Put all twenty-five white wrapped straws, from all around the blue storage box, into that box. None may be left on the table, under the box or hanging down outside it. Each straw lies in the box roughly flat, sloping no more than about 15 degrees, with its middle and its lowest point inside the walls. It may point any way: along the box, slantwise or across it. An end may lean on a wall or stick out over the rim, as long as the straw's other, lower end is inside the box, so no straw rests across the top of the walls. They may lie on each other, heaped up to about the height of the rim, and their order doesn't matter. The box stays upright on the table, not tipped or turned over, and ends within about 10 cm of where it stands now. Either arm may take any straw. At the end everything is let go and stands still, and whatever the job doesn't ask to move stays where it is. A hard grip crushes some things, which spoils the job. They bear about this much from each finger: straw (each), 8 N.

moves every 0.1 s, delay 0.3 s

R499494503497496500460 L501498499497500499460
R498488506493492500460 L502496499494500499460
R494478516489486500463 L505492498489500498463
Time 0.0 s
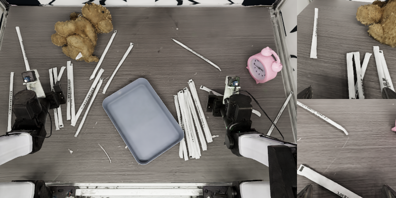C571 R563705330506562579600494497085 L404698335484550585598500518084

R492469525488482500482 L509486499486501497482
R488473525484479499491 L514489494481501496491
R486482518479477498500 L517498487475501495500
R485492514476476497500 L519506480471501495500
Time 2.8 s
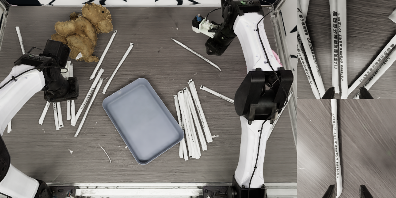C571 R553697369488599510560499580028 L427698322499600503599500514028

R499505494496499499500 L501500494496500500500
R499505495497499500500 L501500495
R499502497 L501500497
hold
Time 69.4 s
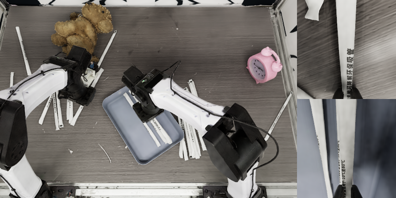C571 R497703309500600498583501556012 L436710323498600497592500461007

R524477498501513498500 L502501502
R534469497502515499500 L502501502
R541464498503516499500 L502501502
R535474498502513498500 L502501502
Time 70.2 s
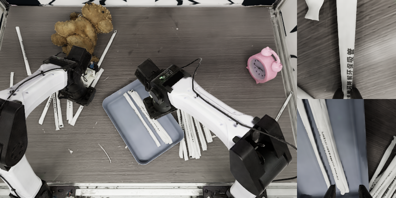C571 R506691309497600502592502540027 L436710323498600497592500461007

R539492497502512498500 L506485503
R541496497502512498500 L509479502
R548499494502514498500 L510474501
R540498497502511498500 L509473501502498499500
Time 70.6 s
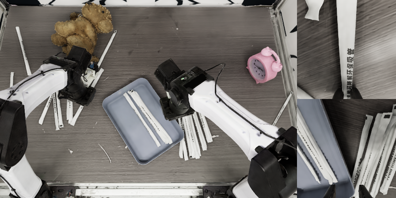C571 R517689307497600501596502528027 L436710323498600497592500461007

R538498498503511498500 L512468500503499499500
R540500498503511498500 L514465498
R547503495502513497500 L516461497
R539501498503511498500 L513465497
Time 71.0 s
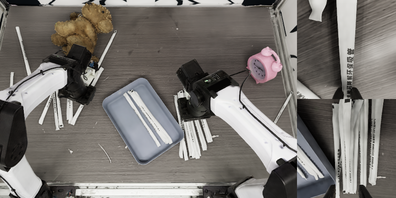C571 R530688305497600502599502515027 L437708323498600497592500462007

R538502499503510497500 L508473497
R541504497503509497500 L504480497
R547506496503511497500 L503484497
R539504497503508497500 L504484499
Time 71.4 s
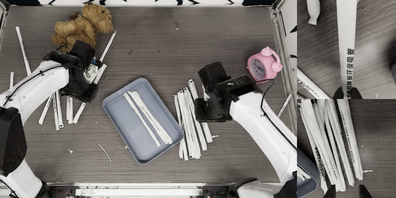C571 R542688303497600503600503500027 L441702323499600498592500461007

R537504499503508497500 L504484500
R540506499503508497500 L504484500
R547508497503510497500 L504486501
R538506497503508497500 L503490501
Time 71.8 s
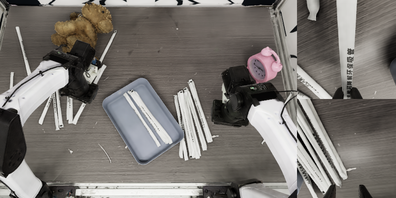C571 R554689301498600505599503486027 L440701322498600497592500462007

R536506498503507497500 L501496500
R538507498503507497500
R546510496502510497500
R537508497502507497500
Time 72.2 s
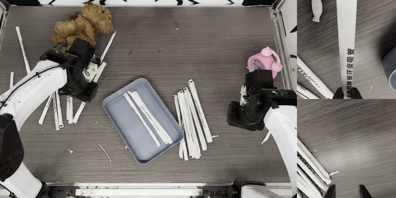C571 R566690300499600506597502474027 L441697323499600499593500462007

R535509498502507497500
R538511497502507497500
R543513496502509497500
R536513496501507497500
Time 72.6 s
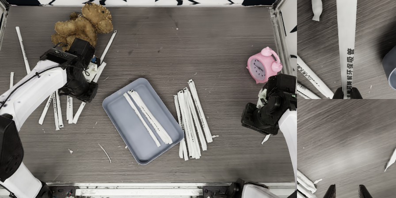C571 R578692299501600508592502462027 L441697322499600499593500462007

R529515498500505497500
R525515498499503497500
R524516497499503498500
R522515497499503498500
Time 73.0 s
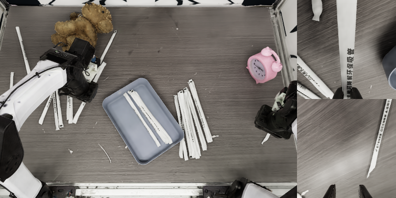C571 R590694297503599510587502451027 L441697322499600499593500462007

R518513497499502498500
R515512498499501498500
R514511497499501498500
R513511496499501498500
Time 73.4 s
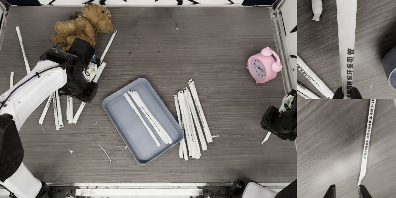C571 R595697297504599510585502447027 L441697322499600499593500462007

R512511496499501498500
R512511496499501498500
R510510496
R508509497
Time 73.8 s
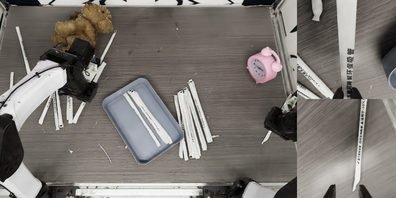C571 R598698297505599511584502445027 L441697322499600499593500462007

R505508497
R504507497
R504507496
R504507496
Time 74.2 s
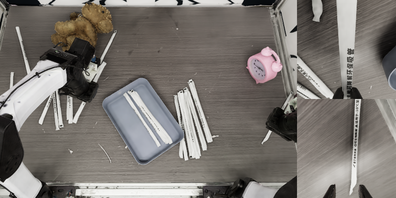C571 R600699297506599512583501444027 L442697323499600499593500462007

R503506496
R502504498
R502501499
hold
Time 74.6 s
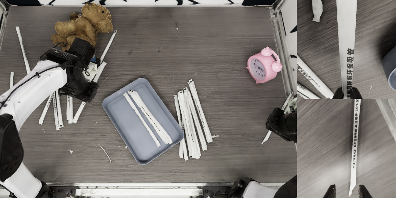C571 R600700297506599511583501445027 L442697323499600499593500462007

hold
hold
hold
hold
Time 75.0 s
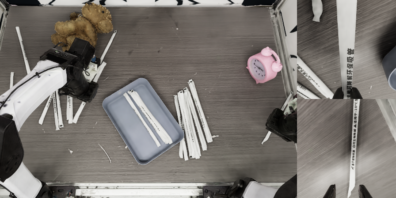C571 R600701296506599511584501445027 L441697322499600499593500462007

R502502500501501500500
R504504501503501499500
R506505502504501498500
R506505504505501497500
R506504506507501496500
R506504507508501495500
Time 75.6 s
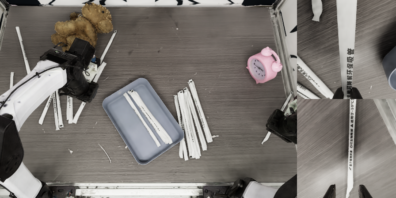C571 R601702295507599511583500444027 L441697322499600499593500462007

R506504507508501495500
R507501509509501494500
R508497510509501494500
R507495510508501495500
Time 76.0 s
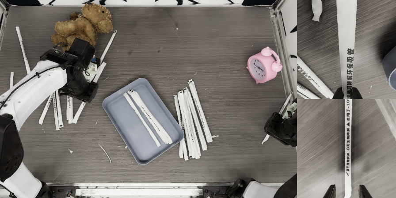C571 R602707295509599513582500443027 L441697322499600499593500462007

R507494510506501496500
R506495509505500497500
R505498508504500498500
R504498506503501498500
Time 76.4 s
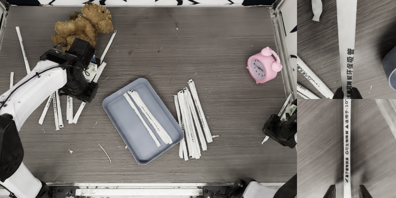C571 R602708295512598517582500443027 L441697322499600499593500462007

R502499504
R502500504
R501502504
R502503504
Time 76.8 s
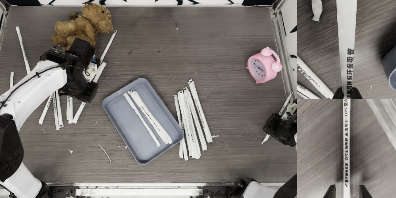C571 R604708297514597520582500443027 L441697322499600499593500462007

R502504504
R501503504
R502503504
R502503505
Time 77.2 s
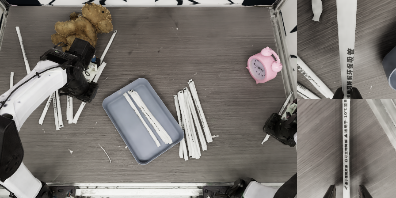C571 R604709297514597519582500443027 L441697322499600499593500462007

R502504505
R502502504
R500500500500500500500
hold
